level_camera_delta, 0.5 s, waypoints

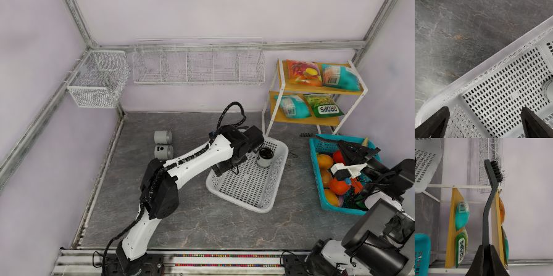R 442 575 435, -54 -2 84, 1 -100 -2, 8. L 57 701 443, -11 93 36, 86 -9 50, 81. Camera 852, -1 78 63, 100 2 0

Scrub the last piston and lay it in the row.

R500500500500500500492 L576504535518545503501
